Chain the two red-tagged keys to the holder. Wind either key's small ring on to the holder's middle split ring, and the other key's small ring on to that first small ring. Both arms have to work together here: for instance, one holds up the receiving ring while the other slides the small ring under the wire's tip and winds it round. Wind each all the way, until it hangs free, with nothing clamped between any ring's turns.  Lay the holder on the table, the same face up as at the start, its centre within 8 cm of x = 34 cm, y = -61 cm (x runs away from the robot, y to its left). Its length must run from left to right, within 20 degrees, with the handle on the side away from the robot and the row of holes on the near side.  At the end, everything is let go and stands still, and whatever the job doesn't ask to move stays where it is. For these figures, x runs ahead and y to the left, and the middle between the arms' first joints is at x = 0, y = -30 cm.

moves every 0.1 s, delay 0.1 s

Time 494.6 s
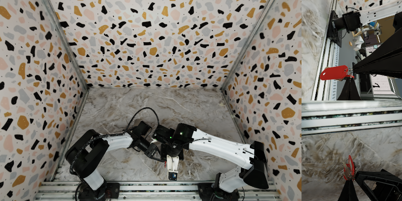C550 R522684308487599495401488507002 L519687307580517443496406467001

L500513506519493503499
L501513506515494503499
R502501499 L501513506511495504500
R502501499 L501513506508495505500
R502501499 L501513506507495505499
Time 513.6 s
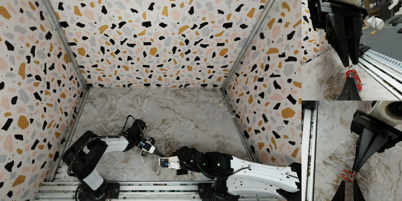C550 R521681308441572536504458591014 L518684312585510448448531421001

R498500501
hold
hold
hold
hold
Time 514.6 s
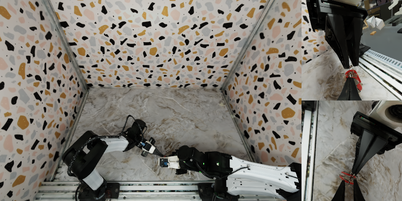C550 R520681308440572535503458591014 L518684312585510448448531421001

R500500500500500500493
R500500500500500500493
R500500500500500500491
R500500500500500500495
hold
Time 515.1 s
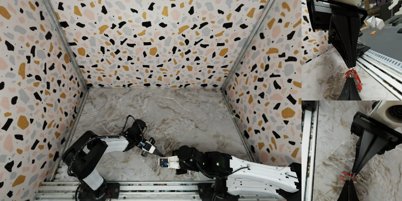C550 R520681308440572535503458591002 L518684312585510448448531421001

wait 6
R500500500499494497499
R500500500498488495499
R500499500497482492499
R500499498497479490499
R500499495497477489499
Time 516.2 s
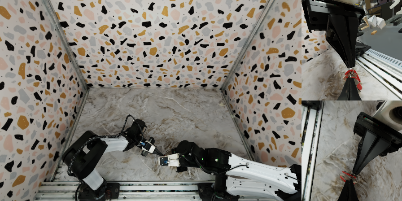C550 R520682310439576525491462592002 L518684313586511450449531420001

R501499495497476489499 L501499498
R501499495497475489499 L501499498
R501499496497475490499 L501499498
R501499495498475490499 L500499498
R501499495498475490499 L500499498
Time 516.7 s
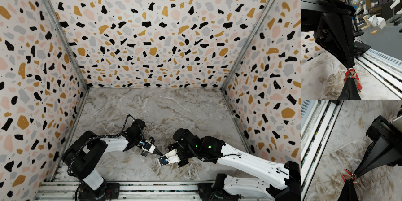C550 R520681310445584506463470588002 L518684313586511450449531420001

R501499495498475490499 L500499498
R501499496497475490499 L500499498
R501499496497475491499 L500499498
R501499496496475491499 L500499498
R501499496497475491499
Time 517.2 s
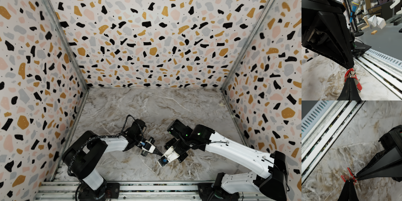C550 R520681310456589490439479577002 L518684313586511449449531420001

R501498496497476491499
R501497497497476492499
R501497497496476492499
R501497497496482495499
R501497497497489497499
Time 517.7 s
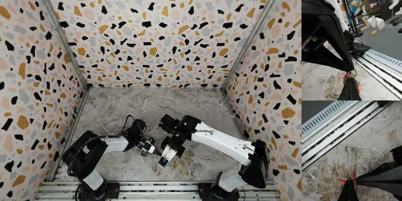C550 R520682309472593476419491557002 L518684312585510449448532420001

R501497497498494500499
R501497497498497500499
R501498497
R500498497
R500498497
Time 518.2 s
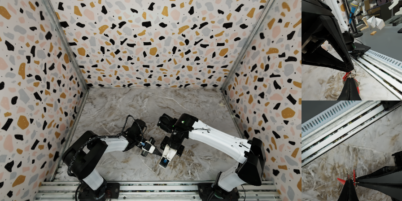C550 R520682309474593474415491552002 L518684312585510448448532421002

R500498498
R501498498 L500502501
R501499498 L500502501
R501499498 L500502501
R501499498 L500502501
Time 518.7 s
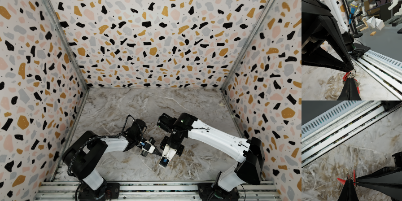C550 R520681309475593472415492552002 L518684312585510448448532421002

L500502501
L500502501
L500502501
L500502501
L500502501
L500502501
L500502501
L500502501
L500502501
L500502501
L500502501
L500502501
L500502501
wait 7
L500501500501500499499
L500502501
L500502501503500498499
L501502502504501497499
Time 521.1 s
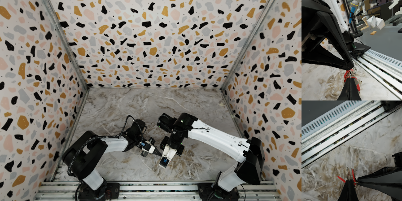C550 R520681309475592472415492552002 L518684312585510449448532420002

L501502502505501497499
L501502503505501497499
L501502502504501498499
L502502502
L502501503
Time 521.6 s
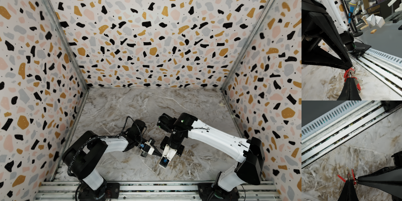C550 R520681309475592471415493552002 L518685312585510449449537423002

L502500503
L502500503
L502500503
L502500502
hold
